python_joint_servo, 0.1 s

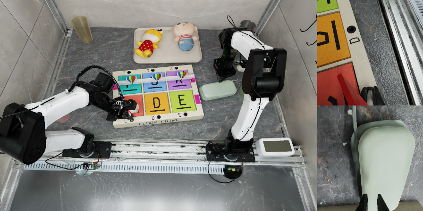R joints 4 112 86 -71 2 79, 342 -289 79, -12 -4 -99, -96 -24 12, 14. L joints -24 66 30 -41 41 72, 131 125 79, -12 -68 -73, -98 18 0, 6. Camera -197 -1 840, 45 1 -89, 2 -100 1
right.servo_j([0.067, 1.952, 1.504, -1.233, 0.028, 1.386])
right.gripper.move(0.014)
left.servo_j([-0.411, 1.153, 0.521, -0.719, 0.719, 1.261])
left.gripper.move(0.006)

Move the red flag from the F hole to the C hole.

left.servo_j([-0.410, 1.154, 0.511, -0.712, 0.715, 1.259])
left.gripper.move(0.000)
